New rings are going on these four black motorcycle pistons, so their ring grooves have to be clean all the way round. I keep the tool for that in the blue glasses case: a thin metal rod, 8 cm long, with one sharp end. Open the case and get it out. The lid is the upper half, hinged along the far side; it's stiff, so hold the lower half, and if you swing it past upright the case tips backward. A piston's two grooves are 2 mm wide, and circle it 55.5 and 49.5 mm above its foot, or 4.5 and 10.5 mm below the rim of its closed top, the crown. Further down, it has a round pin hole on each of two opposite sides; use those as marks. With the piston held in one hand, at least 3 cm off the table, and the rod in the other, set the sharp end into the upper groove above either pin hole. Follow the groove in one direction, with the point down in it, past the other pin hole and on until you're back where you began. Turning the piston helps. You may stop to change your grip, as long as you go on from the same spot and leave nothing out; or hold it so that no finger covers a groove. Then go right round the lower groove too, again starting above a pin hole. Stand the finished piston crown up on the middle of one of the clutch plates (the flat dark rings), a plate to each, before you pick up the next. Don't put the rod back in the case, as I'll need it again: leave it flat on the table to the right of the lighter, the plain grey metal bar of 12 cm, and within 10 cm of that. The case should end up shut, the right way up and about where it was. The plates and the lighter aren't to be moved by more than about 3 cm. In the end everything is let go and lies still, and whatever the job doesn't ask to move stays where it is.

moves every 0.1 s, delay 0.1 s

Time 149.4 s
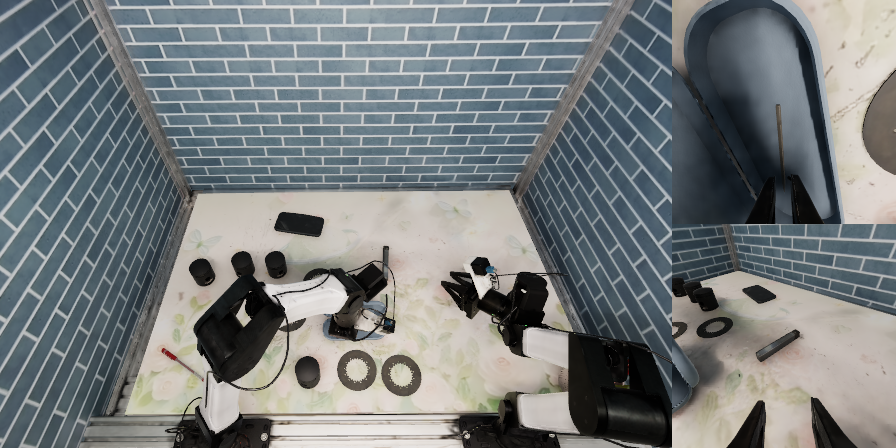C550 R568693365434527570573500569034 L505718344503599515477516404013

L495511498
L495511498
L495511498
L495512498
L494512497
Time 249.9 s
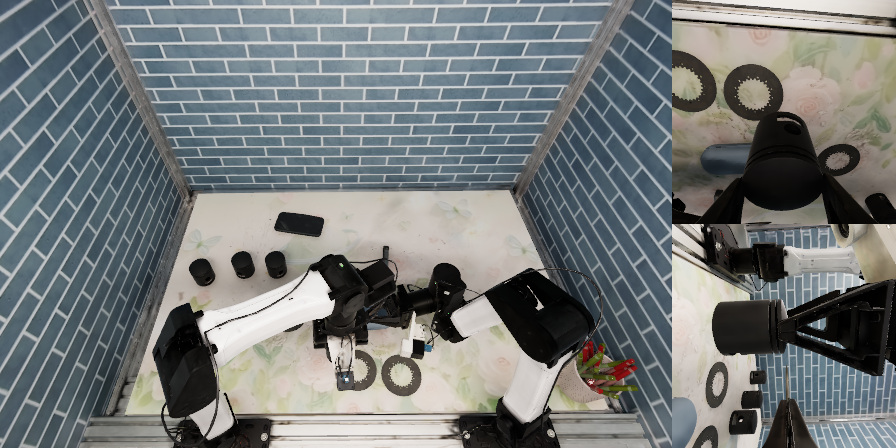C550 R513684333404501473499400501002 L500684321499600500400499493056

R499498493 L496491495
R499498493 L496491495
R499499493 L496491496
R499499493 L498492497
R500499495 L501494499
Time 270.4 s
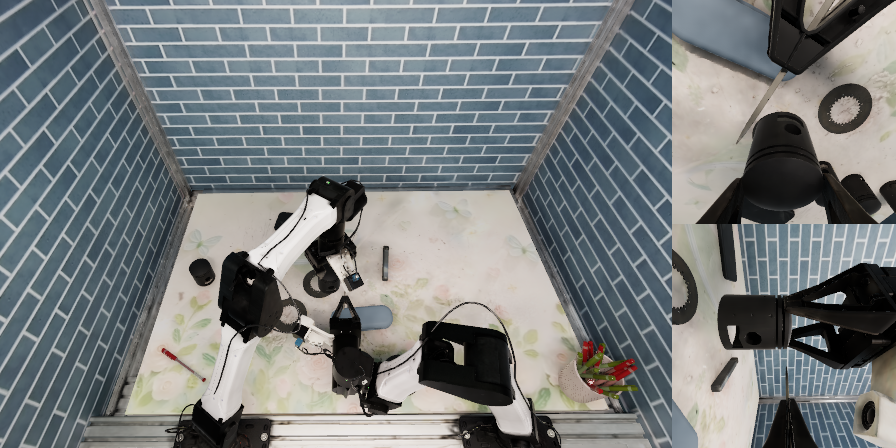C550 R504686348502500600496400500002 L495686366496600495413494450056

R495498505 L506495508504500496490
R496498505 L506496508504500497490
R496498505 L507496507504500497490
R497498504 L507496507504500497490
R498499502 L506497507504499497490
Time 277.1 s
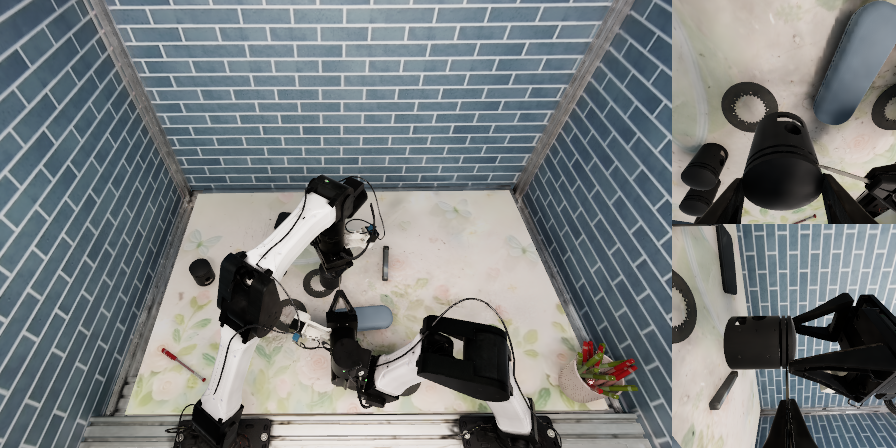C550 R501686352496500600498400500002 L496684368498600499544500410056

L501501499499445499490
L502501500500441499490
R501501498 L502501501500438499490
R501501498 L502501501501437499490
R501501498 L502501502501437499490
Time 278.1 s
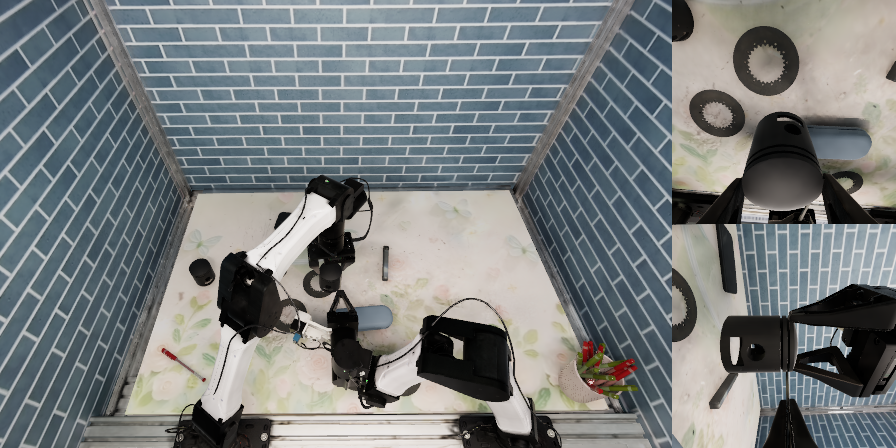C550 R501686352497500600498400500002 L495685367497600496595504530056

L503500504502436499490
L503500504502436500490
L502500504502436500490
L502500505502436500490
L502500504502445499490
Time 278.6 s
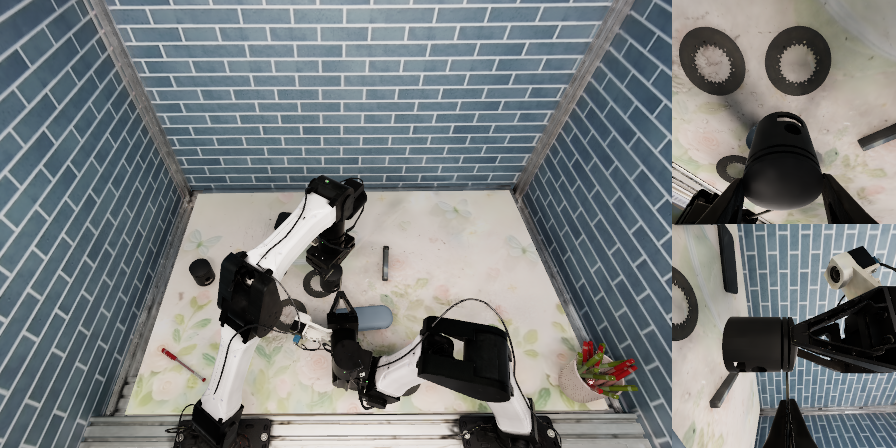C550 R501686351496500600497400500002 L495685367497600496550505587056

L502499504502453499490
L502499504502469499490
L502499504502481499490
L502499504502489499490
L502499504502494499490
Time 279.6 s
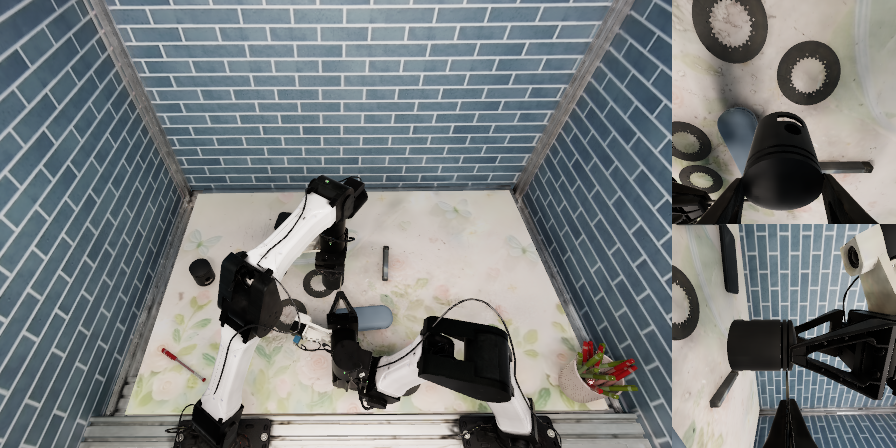C550 R501686351496500600497400500002 L497685369500600500511500599056

L497499497
R503499502 L496499495
R503499502500503501499 L495499494498501502490
R503499502 L496499495498501502490
R506498497500506501499 L496499495498501502490
R509497492500509501499 L496499495498501502490
R511497486500506501499 L496499494498507502490
R512497482500502501499 L496499497499514502490
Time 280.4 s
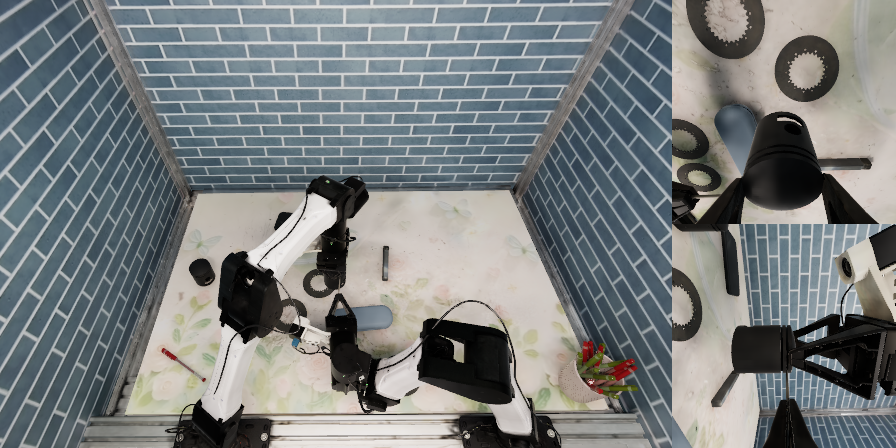C550 R500686349495500600497400500002 L498685368500600498512501599056

R517498482500496500499 L496499499501526501490
R522498483500493501499 L496499500502535501490
R524492488500487504499 L495499497503549501490
R523486492500482508499 L495499494503559501490
R521484495501478510499 L495500492503567501490
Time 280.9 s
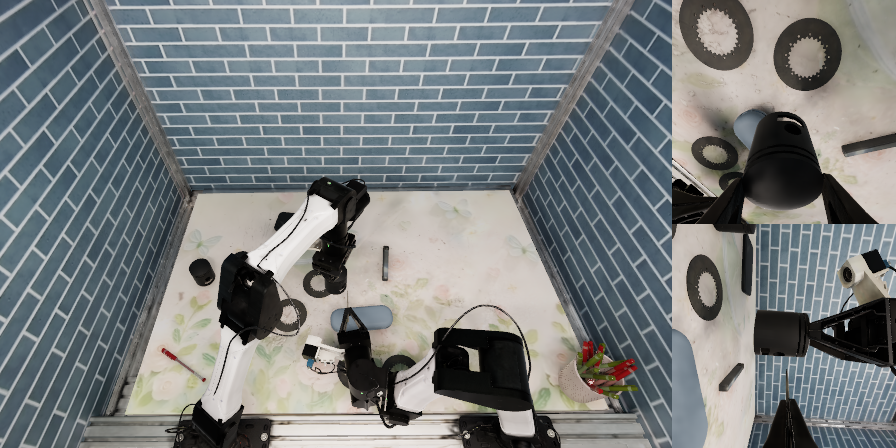C550 R507690342483503599489401502002 L498685365500600495547504588056

R518484498501477510499 L497500493504570500490
R516484501501476510499 L497501493504573500490
R514483500501474510499 L497501493504574499490
R512481498501472511499 L498500492504575499490
R510481496501471510499 L498500490504575499490
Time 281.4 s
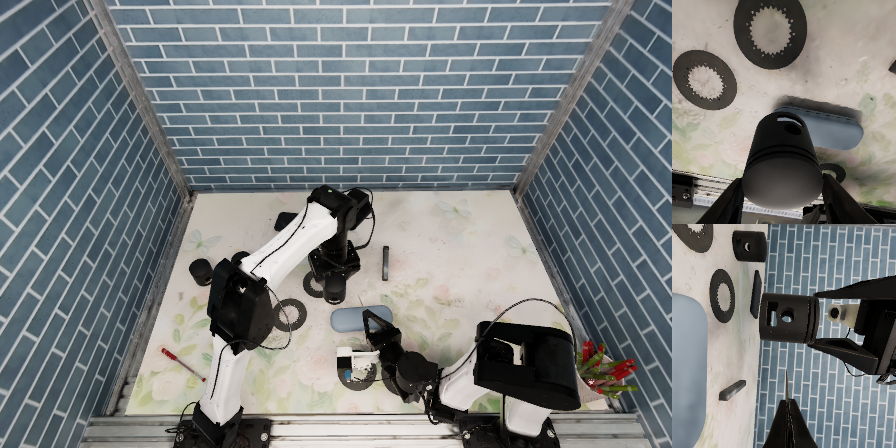C550 R518690341452507587490401502002 L498684357500600495599501514056

R507480495502470510499 L499500489504576499490
R505479493502468509499 L499501487504576499490
R503481491503467508499 L499501486505577499490
R502481489503466507499 L499502485505577499490
R500484486503464506499 L500501485505578499490
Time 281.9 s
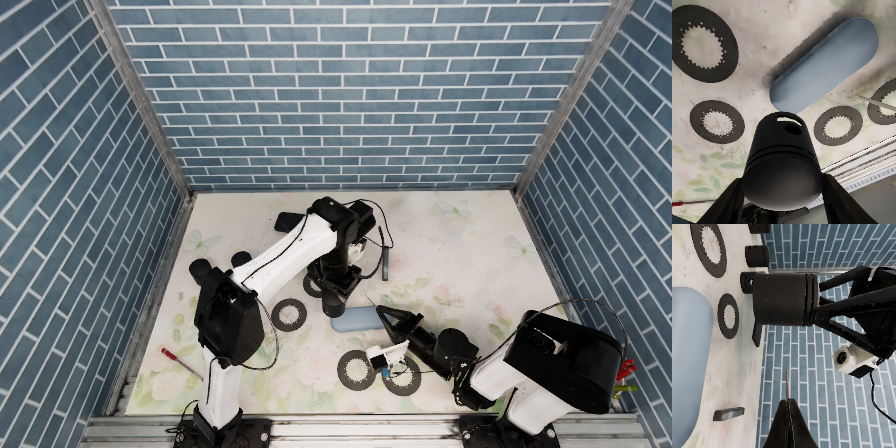C550 R524689343426507567494400503002 L498683347499600494571497429056

R499485484503463506499 L500501485505578498490
R498487482503462505499 L500501483505578498490
R495487482503461504499 L499502482505579499490
R494487484504461504499 L501501480505580498490
R494490483503462503499 L501502478505581498490
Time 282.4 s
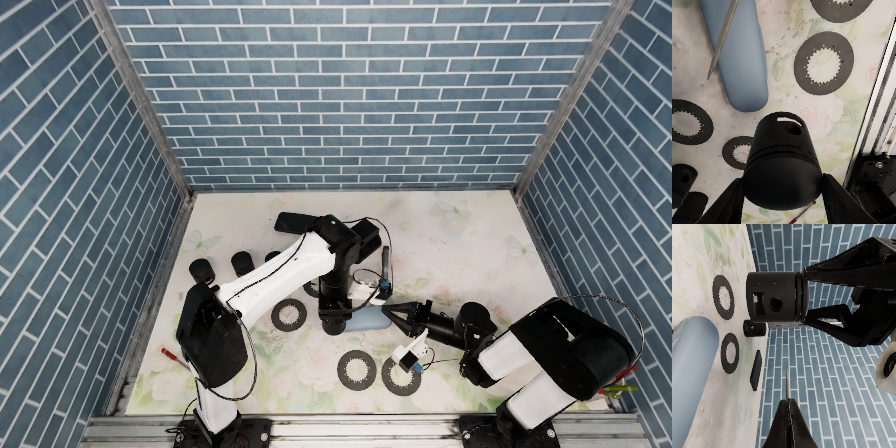C550 R525686341405502531498400501002 L498682335499600495482495402056

R491496481502462501499 L501502476504581499490
R488498481501463501499 L501503475504582499490
R484500481500467500499 L501503478504575499490
R483502483500471500499 L500504481504568499490
R483502484499478500499 L500504488504554499490
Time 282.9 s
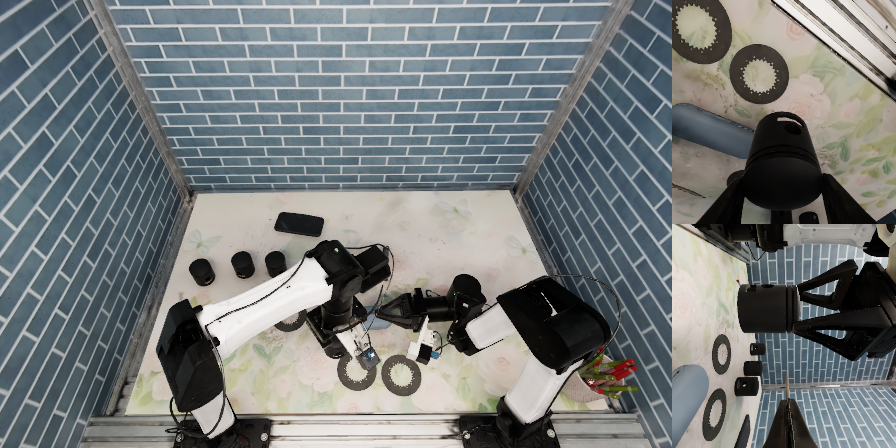C550 R520684335401500486500400499002 L498681321499600496409498458056

R482503486499483500499 L501505493504543500490
R485503492499491499499 L500505500503527500490
R487501497 L500506505503515501490
R492501503 L499506507503507501490
R495501506501503500499 L499506507503503501490
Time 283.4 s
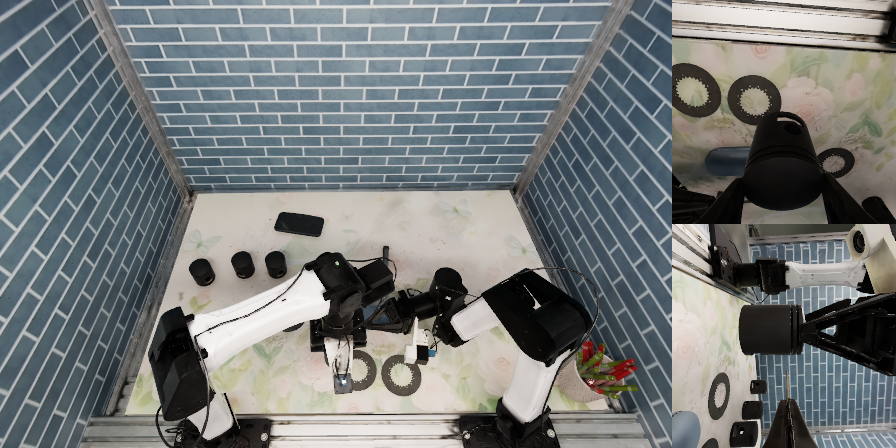C550 R514685329405500468499400501002 L499680317500600497400500493056

R497500508501504501499 L499506508503502501490
R497499508502504501499 L499506508503501501490
R497499508502504501499 L499505506
R497499508502504501499 L500504505
R497499507502504501499 L500502504
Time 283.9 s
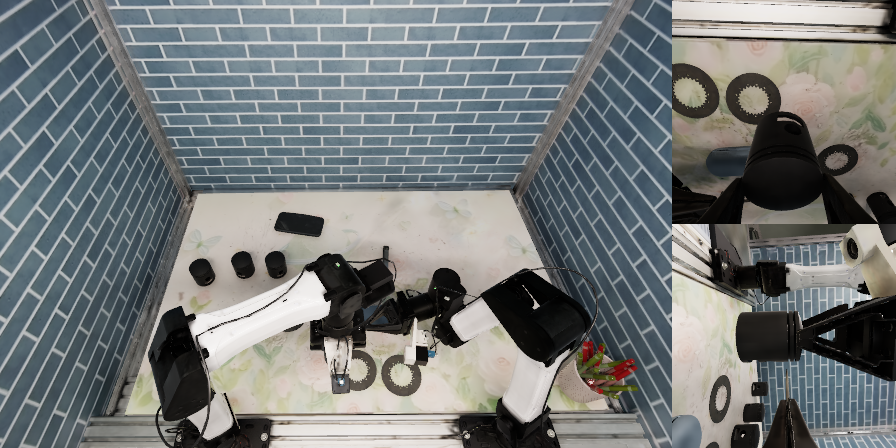C550 R514685329405500468499400501002 L499681318499600499400499496056

R497500507501503500499 L500501502
R498500505
R499500503
hold
hold
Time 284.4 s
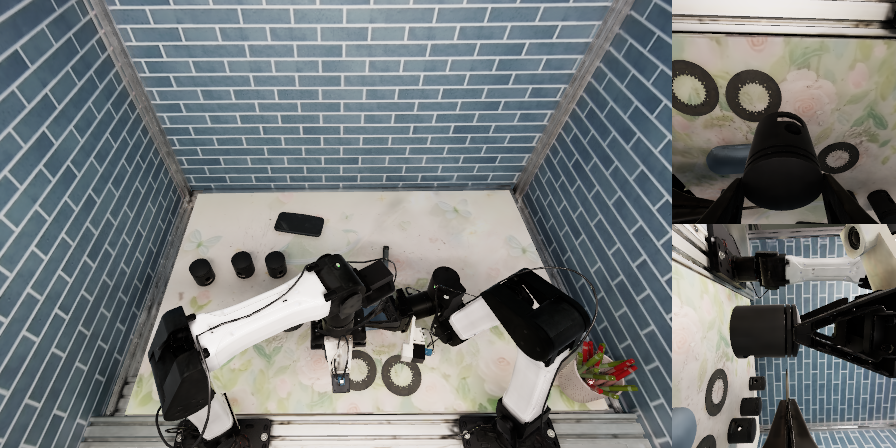C550 R513684331404500471500400500002 L499681319499600500400499496056

hold
hold
hold
hold
hold
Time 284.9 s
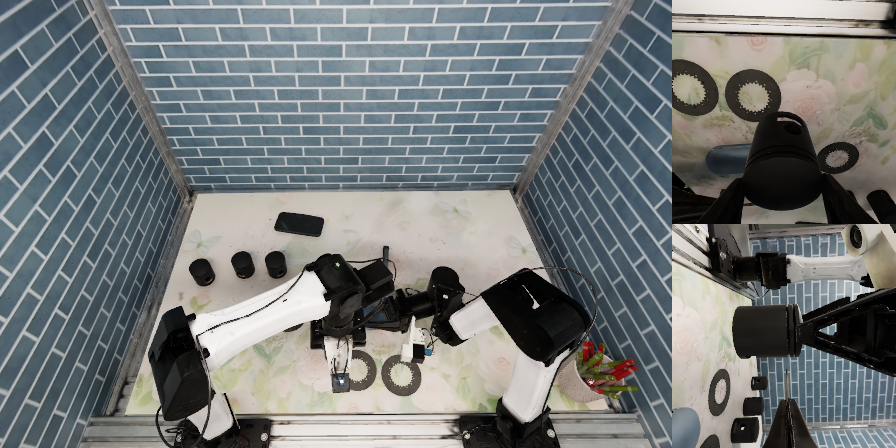C550 R513685331404501471499400501002 L499682319499600500400499496056

hold
L500500500499495500490
R500499499 L500501500499491500490
R499499496501499501499 L500500499500492500490
R498499494501498501499 L500500499500494500490
R497499492501497501499 L500500499500496500490
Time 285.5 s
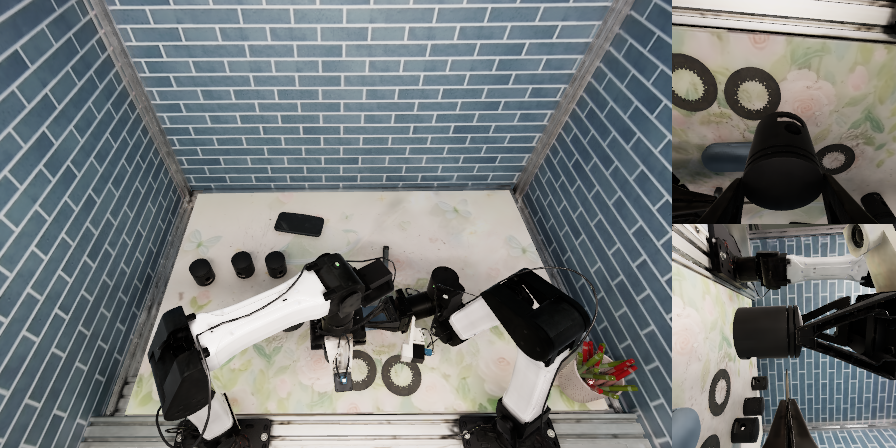C550 R513685331404500471500400500002 L499682319499600500401499490056

R496500491500497500499
R496500491500497500499
R498501493
R499501496
R500501497
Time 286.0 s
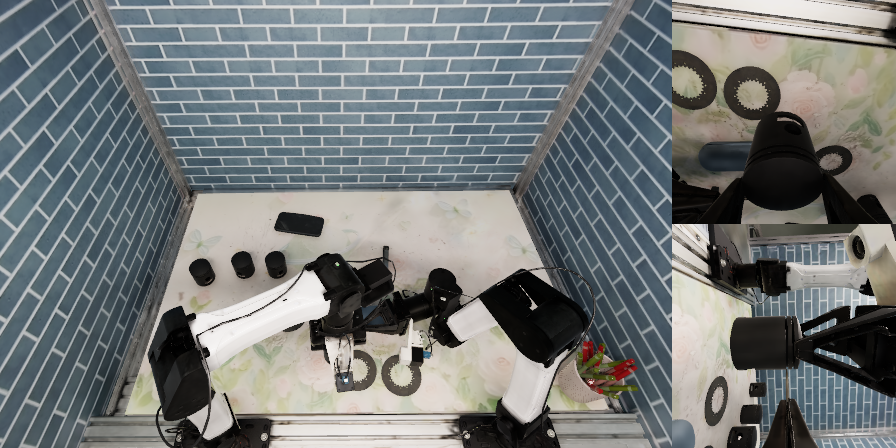C550 R512685329405500468500400500002 L499682319499600500401499488056

R500501497
R500501497
R500501497
R500501498
R500501498
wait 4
R501500499 L500500500500492500490
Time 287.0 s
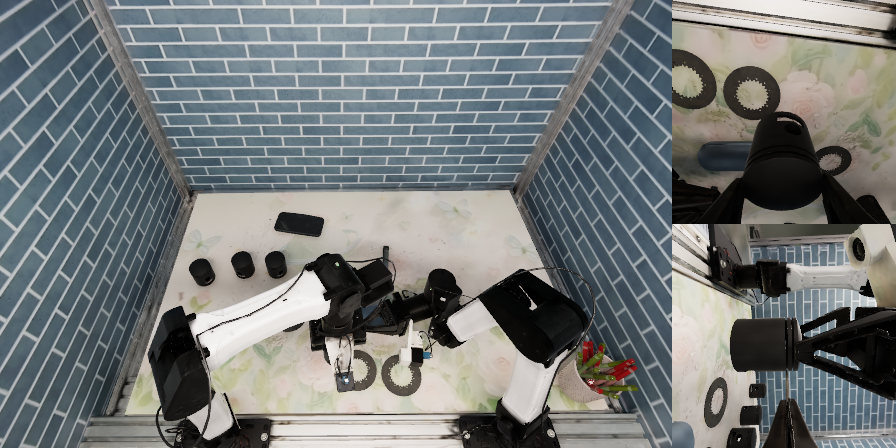C550 R512685329405500468500400499002 L499682319499600500401499487056

R500500498499499500499 L501500500500483500490
R501500498 L500500500500466500490
L500500500500453500490
R501500498 L500500500500444500490
R501500498499498500499 L500500500500439500490
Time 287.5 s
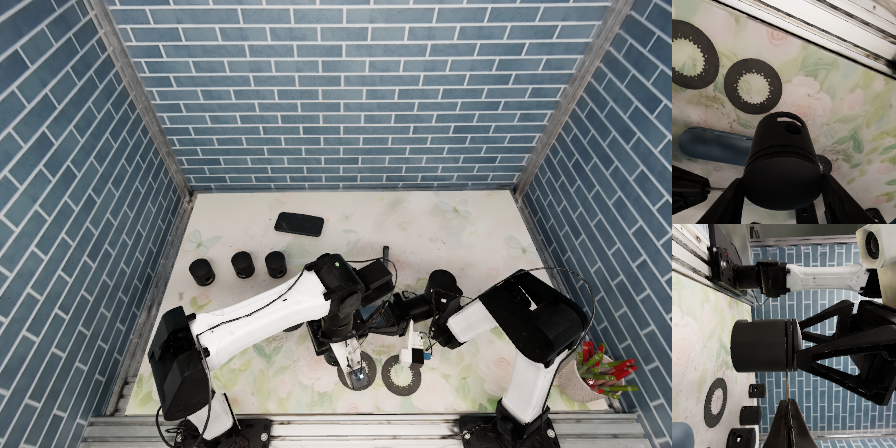C550 R512685328405500468500400499002 L499682319499600500413499451056

R501500498 L500500500500437500490
R501500498 L500500500500436500490
R501500498 L500500501500435500490
R501500498500498500499 L500500501500435500490
L500500501500434500490
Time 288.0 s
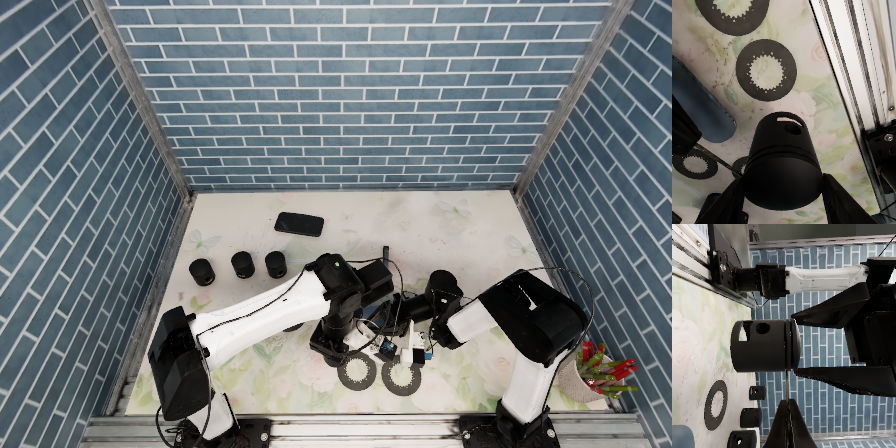C550 R512684328406500467500400500002 L499682319499600499462499407056

L501500501501434500490
L501500501501434501490
L501500502501435501490
L500500503501435501490
L501500503501435500490
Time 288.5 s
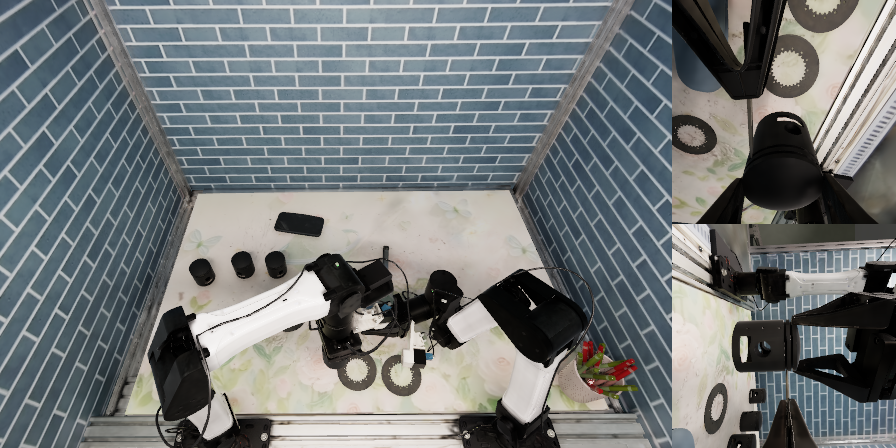C550 R512684327406500465500400500002 L499682318499600498545499411056

L501500503501435500490
R499500502 L501500503501434500490
R499500502 L502500503501434500490
R499500502 L502500503502434500490
L502500503501435500490
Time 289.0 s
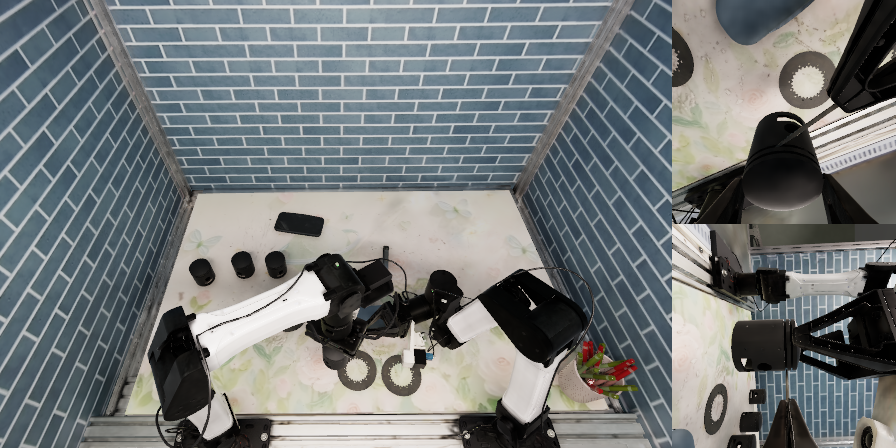C550 R512684327406500465500400500002 L499682318499600498592501461056

L502500503501435500490
L502500503501435500490
L502500502501434500490
L502500502501434500490
R499501501 L502500503501434500490
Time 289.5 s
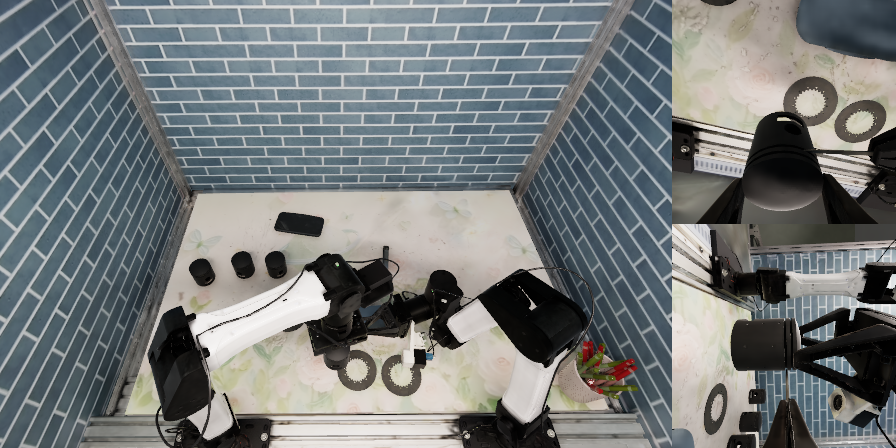C550 R512684327406500465500400500002 L499682318499600497590502544056

L501500503501443500490
L501500502501453500490
L501500502501469500490
L501500502501481500490
L501500502501490500490
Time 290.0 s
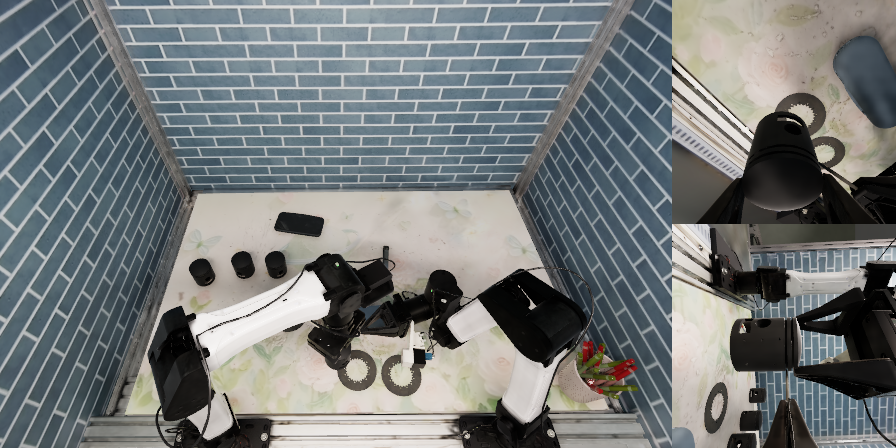C550 R512685327406500465500400500002 L499682318499600498556502583056

L500500502501495500490
L500500502
hold
hold
hold
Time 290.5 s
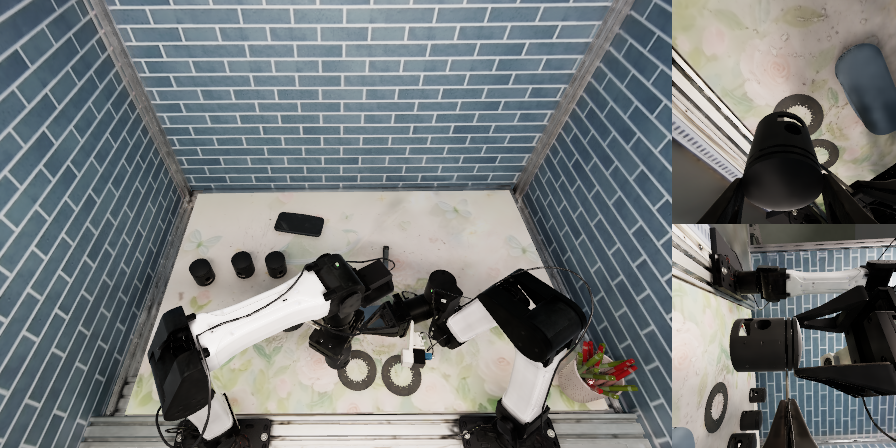C550 R512685327406500466500400500002 L499682318500600498552502585056

hold
R506499506500503500499
R512499512500507500499
R519499515500510500499 L500500506501503500490
R525500515500512500499 L499500510501506501490
R526498512501516500499 L498501518500512501490
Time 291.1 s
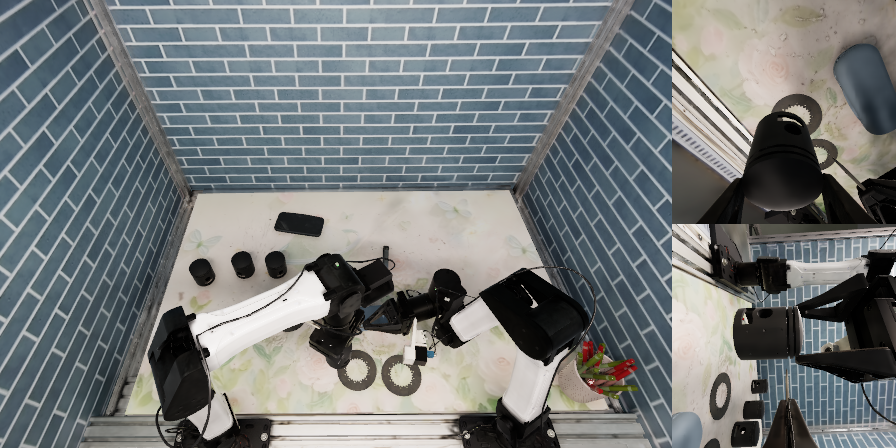C550 R515686331404500471499400502002 L499682319500600498552502585056

R525494511503519501499 L499501525500518501490
R520492510504525501499 L500502533500526501490
R515493512504529501499 L500503536500532501490
R509494512504533501499 L499503537500537501490
R506494515505535501499 L499502537500540501490
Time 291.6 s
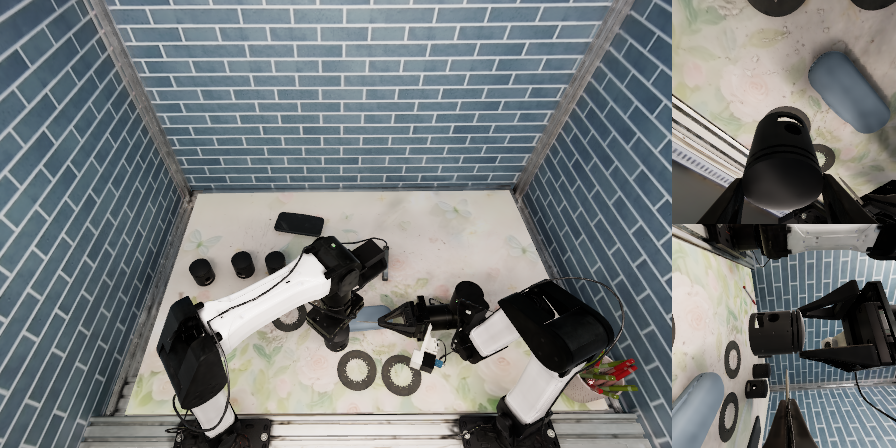C550 R523687333400502498498400504002 L498682330500600499569501572056

R502493514505536501499 L500502535500543501490
R501492516505537502499 L499502534500544501490
R500491518505538502499 L498503531499545502490
R501491520505539502499 L497503530499546502490
R501489521505540503499 L497503528499547502490
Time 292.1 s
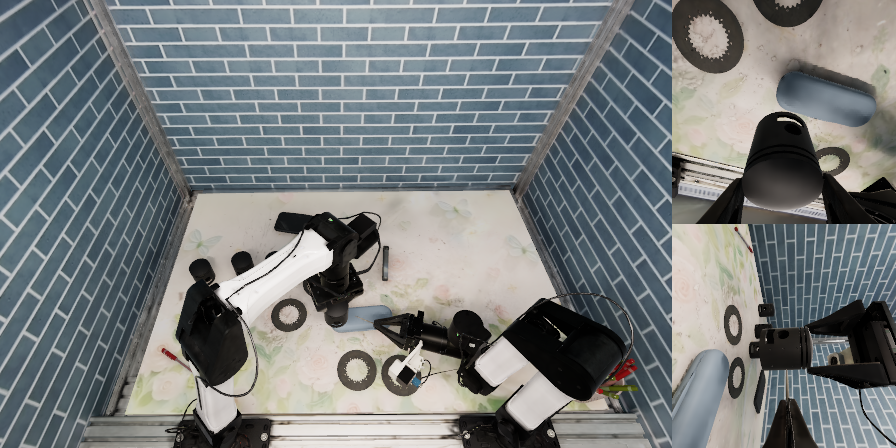C550 R520689333406506533495400504002 L499683344501600500594499534056

R503487522505540504499 L497504527499547502490
R503487522504541504499 L498503525499547502490
R503489524504541504499 L498503525499548502490
R500487524504541505499 L498504523499548502490
R501488524503540505499 L497504522499549502490
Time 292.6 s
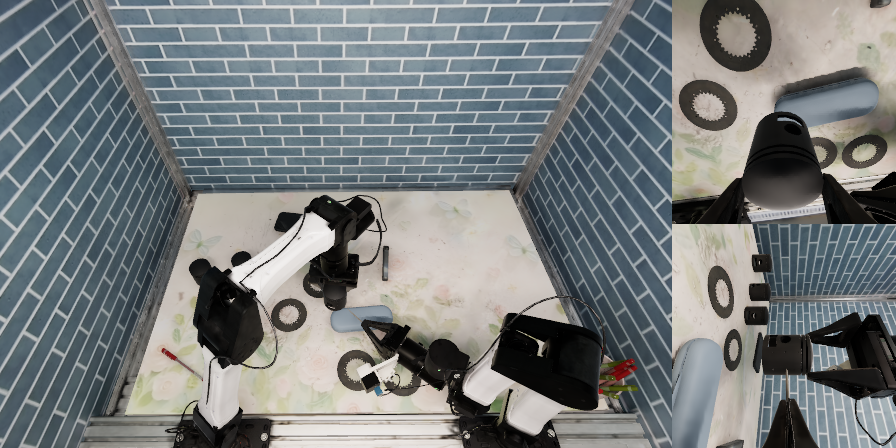C550 R512690335427506569494400502002 L498683355501600500597499476056

R501488521503539505499 L497504520499549502490
R500490519502538504499 L498504520499549502490
R499495516501537502499 L499504518499549501490
R498497514500536501499 L499504517499550501490
R497499515500535500499 L498504515498550501490
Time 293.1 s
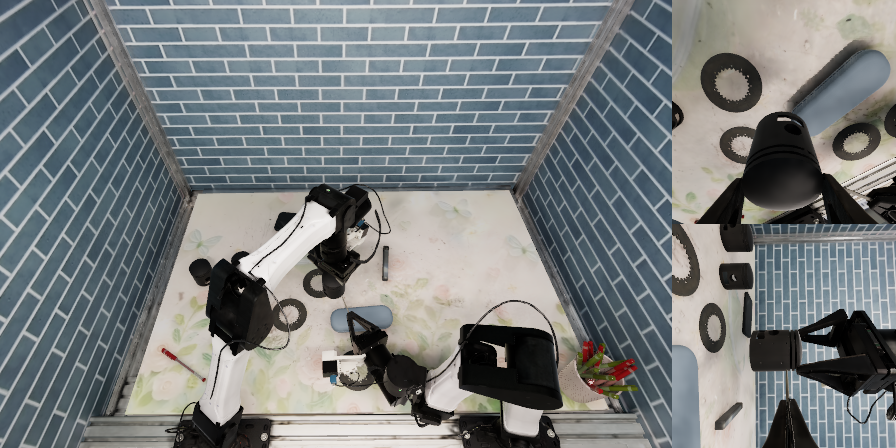C550 R505687339460501592498400500002 L497683362500600500570500428056

R495500516500534500499 L499504514498551501490
R497502518500530499499 L500504512498546501490
R499502517500526499499 L499505509498542501490
R502501516500520498499 L500505506498534501490
R503500516500516499499 L500504505498528500490
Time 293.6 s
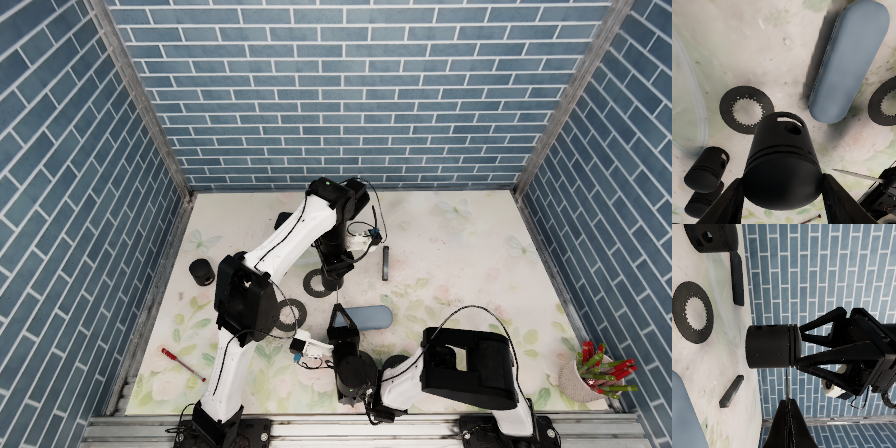C550 R499687345492500600498400500002 L497684366499600500525501403056

R505499515500510499499 L500504504498518500490
R506499515500507500499 L500504504498511500490
R506499511500504500499 L501505503498506500490
R503499507 L501505503498504500490
R502499504 L501505503498503500490
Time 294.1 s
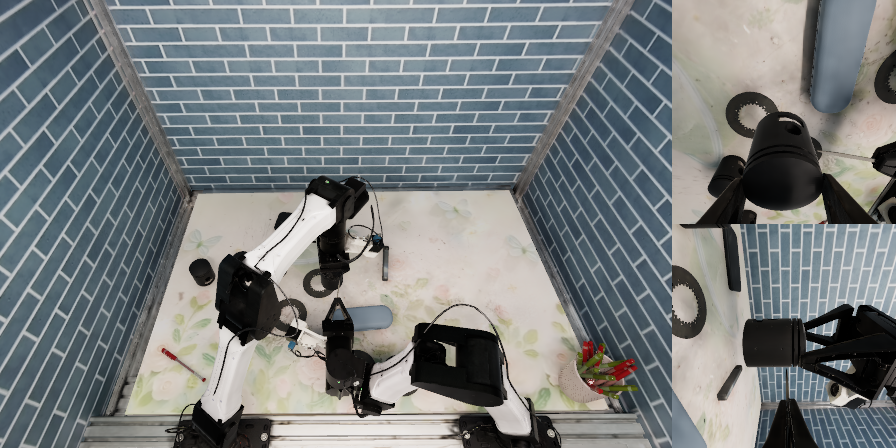C550 R500688348499500600497400500002 L496683367499600500511500401056

R502498504 L501505503
R502498504 L501505502
R502498504 L501503500
R502498504
R501498503 L502499499
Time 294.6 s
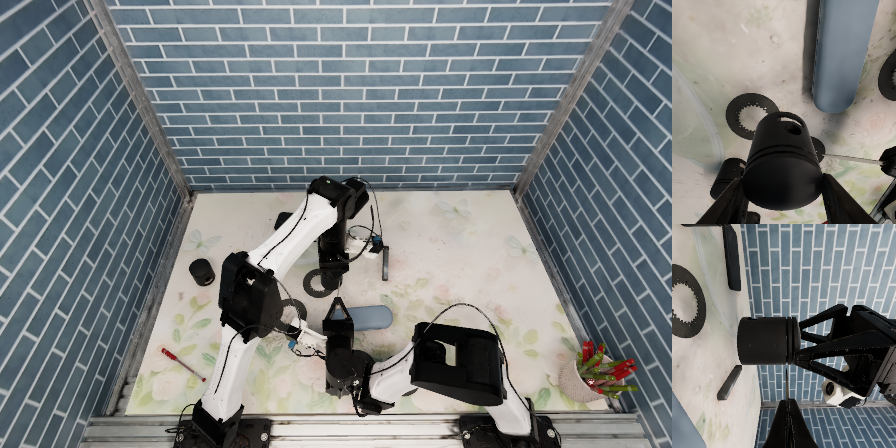C550 R500688349500500600497400500002 L496685367498600499509499400056

L502499499
hold
hold
hold
hold
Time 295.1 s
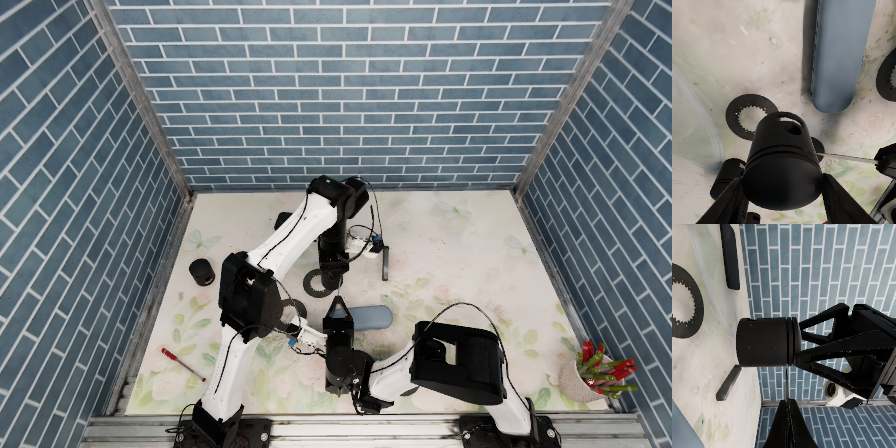C550 R500687349501500600497400500002 L497684367499600499509499400056

hold
L500500500500496500490
R500498500 L500500500501492500490
R499499502 L500500500501493500490
R498499504500498500499 L500500500501494500490
R498499505 L500500500501497500490
R498500505
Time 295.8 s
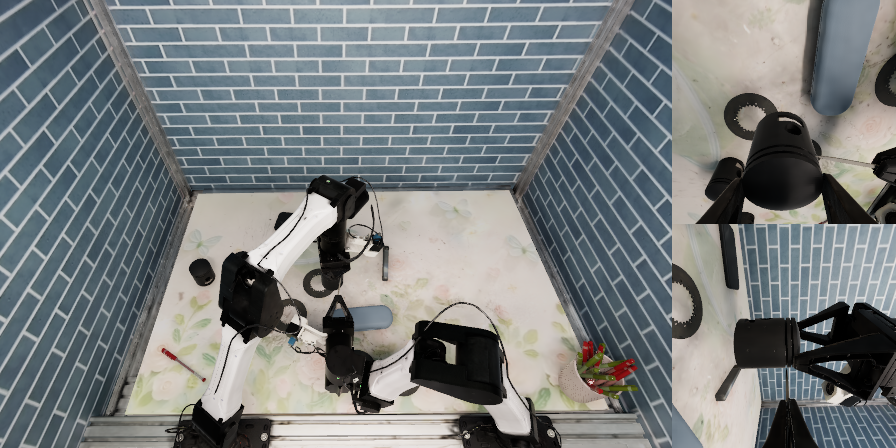C550 R500687350501500600498400500002 L497685367499600499514499401056

R497500502500497500499
R496500501500497500499
R496500500500497500499
R496500500
R496499500
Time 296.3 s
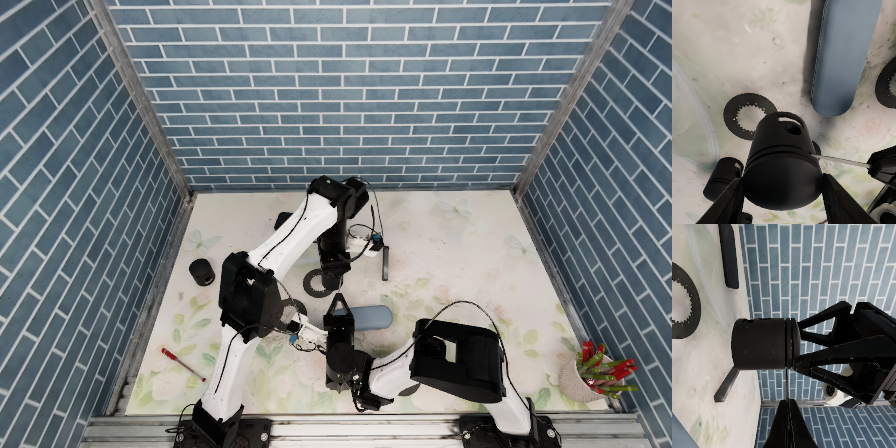C550 R500688351501500600497400500002 L497685367499600498515499401056

R496499500
R497498500500497501499 L500498500
R497498499500498502499 L500497500
R498497499 L500497500
R498497499 L500497500
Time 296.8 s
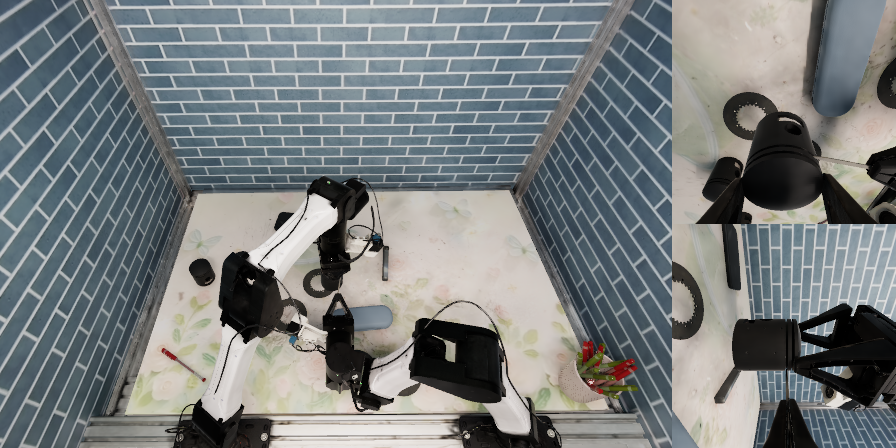C550 R500688351500500600496400500002 L497686367498600499515499401056

R499497499 L500497500
R499497499 L501497500
R499497499 L501497500
R500497499 L501497500
R500498500 L501497500500492499490
R499498501500499500499 L501497500500485499490
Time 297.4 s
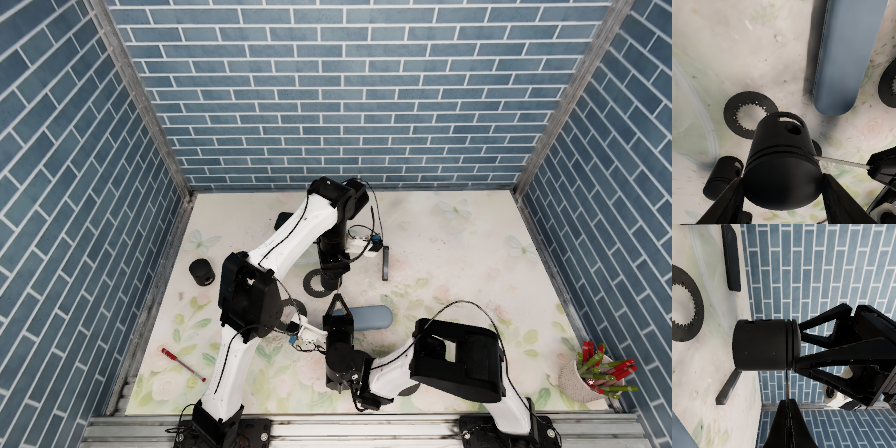C550 R500688351500500600497400500002 L496685368498600499516499401056

R499498501 L501497500500472499490
R499498501 L502497499500462499490
R499498501 L502497499500454498490
R499498501 L502497499500450498490
R500498500 L502498500500448498490
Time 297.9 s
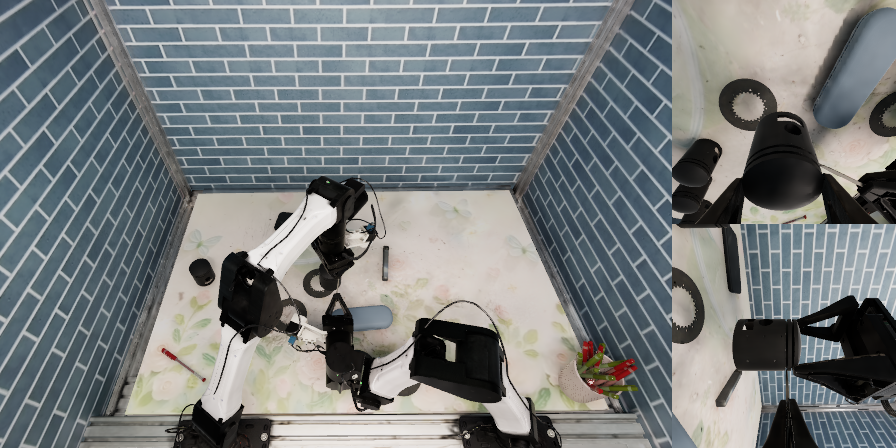C550 R499688351498500600497400500002 L496685368497600499556501417056

L503498499500448498490
L503499499500455498490
L503499499500462499490
L504499499500474499490
L504500500500484499490
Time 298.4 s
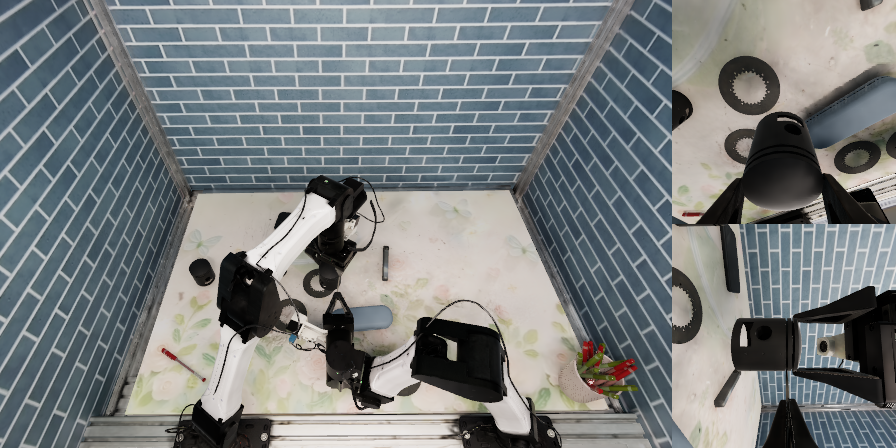C550 R500687352499500600497400500002 L495685368497600499589502455056

L504500500500492499490
L504500500500496499490
L504500500
L504500500
L504500500
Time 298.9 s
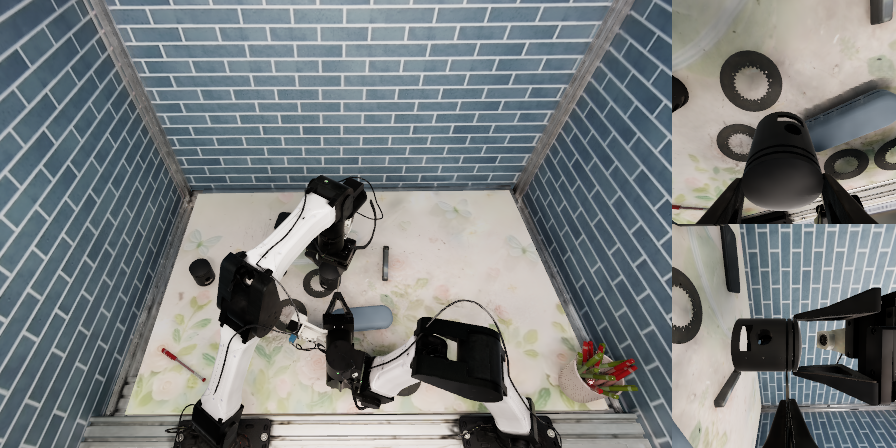C550 R500687352499500600497400500002 L496685368497600499592502461056

L503500500
L503500500
L503500500
L503500500
L503500500
L503500500
L502500500
hold
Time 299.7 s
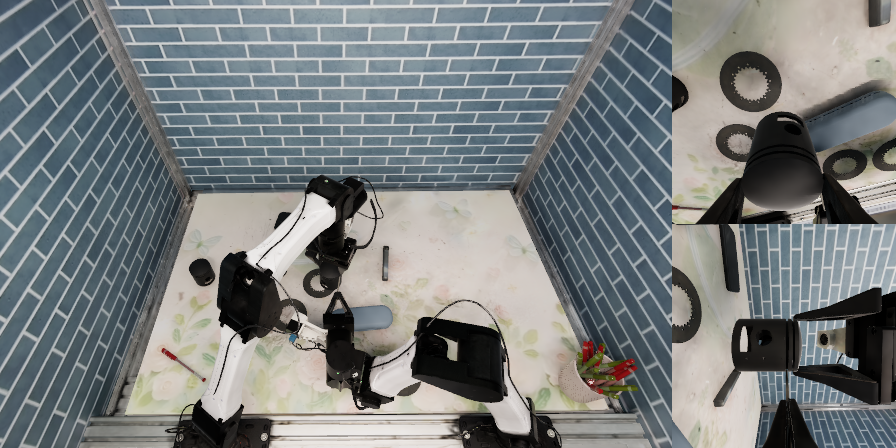C550 R500687352499500600497400500002 L496684368498600499592502462056

R499501499
R499501499
R499501499
hold
R499501499
L501501500499492499490
L501501500499483499490
L501501500500466500490
R498501499 L500502500500453500490
R498501499 L500502500500443500490
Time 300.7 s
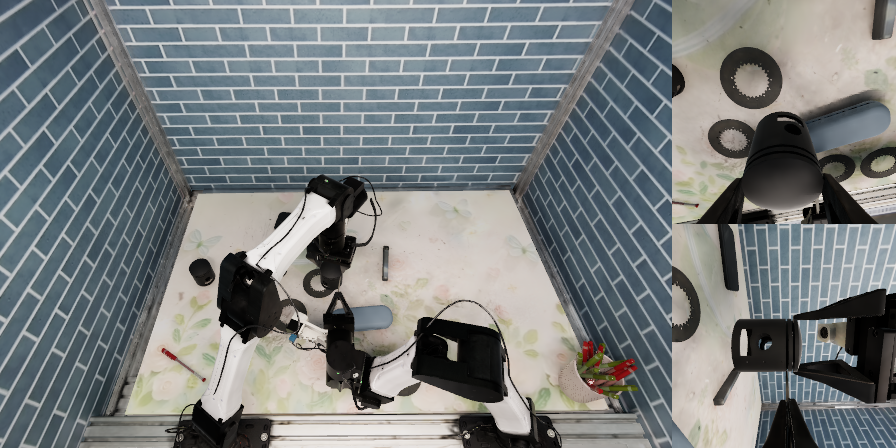C550 R500687351500500600498400500002 L496684368498600499599501484056

R498502499 L500502500500439500490
R497501498 L501502501500445500490
R498501499 L500502502500453500490
R497502499 L500502502501468500490
R497502499 L501502503501480500490
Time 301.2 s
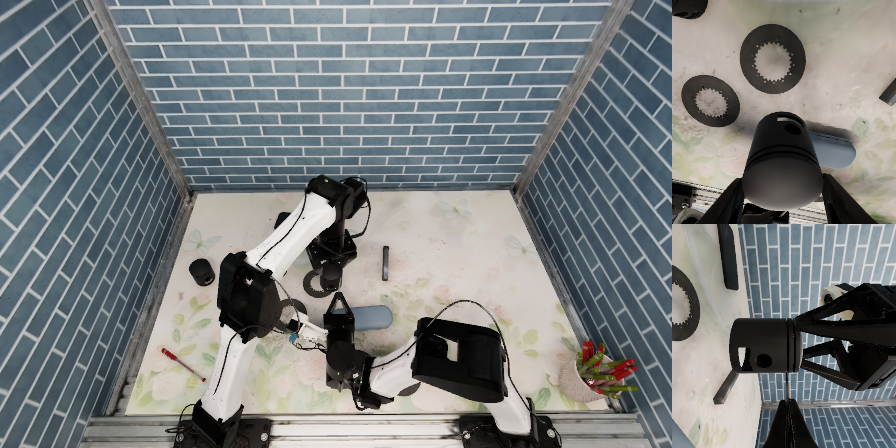C550 R500687351501500600498400500002 L496684367498600497591504542056

R497501499 L502502504502489499490
R498502499 L502502505502493499490
R498501499 L502502505502496499490
R498501499 L502502505502497499490
R498501499 L502502504
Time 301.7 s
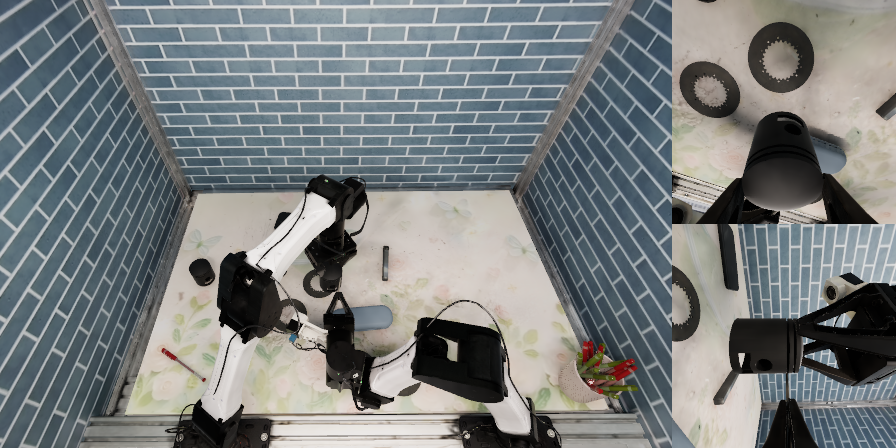C550 R500687351500500600498400500002 L496684367498600497587504549056

R498501499 L502502503
L502502502
L501501500
hold
hold
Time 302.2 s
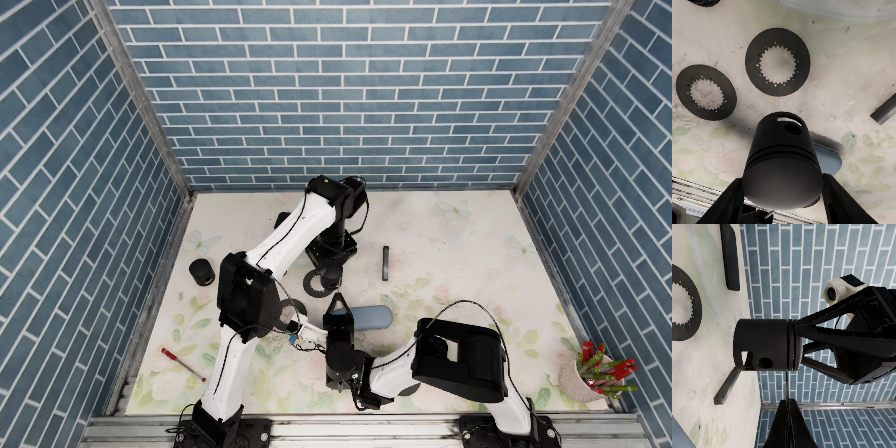C550 R500687351500501600497400501002 L496685368498600499586502551056

hold
hold
L501500499499491500490
R500500500 L501500499499483500490
L501500499499466500490
R502500501 L500500497499454500490
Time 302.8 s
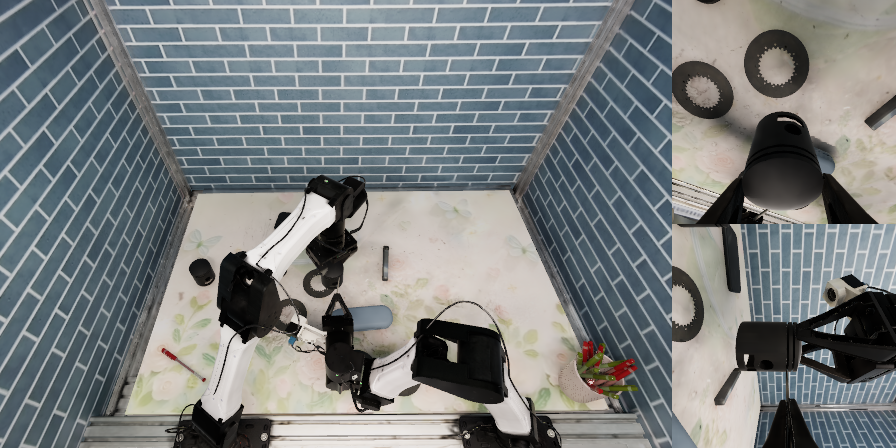C550 R497687349495501600496400500002 L498685369502600501579498562056

R509500505500504501499 L494500494497445503490
R515500507500508501499 L486501497497439506490
R516500506500509501499 L480501499497445508490
R515500505500508501499 L478501499497453509490
R513500504500507501499 L478501498497468509490
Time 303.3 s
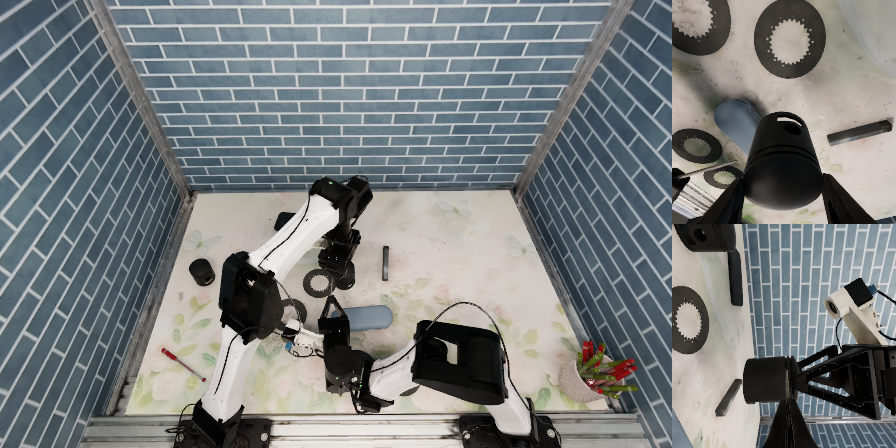C550 R497687350493500600497400500002 L503684368508600499529498596056

R509500502500505500499 L477501498498480510490
R505500500500503500499 L477501498498489510490
R503501500 L476501498498494510490
R502501500 L476501497498496511490
L475501497498497511490
